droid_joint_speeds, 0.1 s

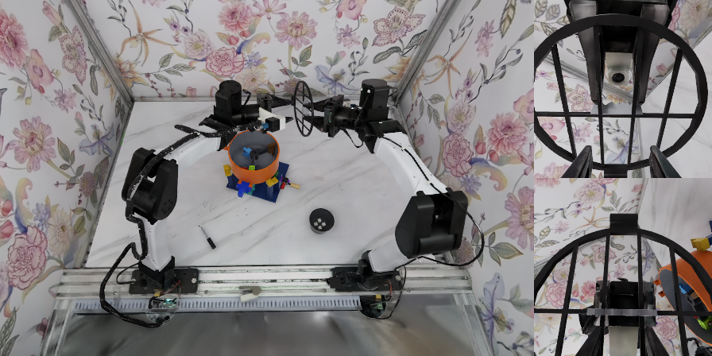R joints 7 88 73 -12 -52 92, 401 -123 302, 46 84 -28, -47 -4 -88, 33. L joints -29 113 86 19 50 66, 423 -70 284, 20 -98 -9, -49 -2 -87, 45. Camera -159 4 903, 50 -1 -87, -1 -100 0

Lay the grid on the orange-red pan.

[0.00, 0.00, 0.00, 0.00, 0.00, 0.00, 1.00, 0.00, 0.00, 0.00, 0.00, 0.00, 0.00, 0.52]
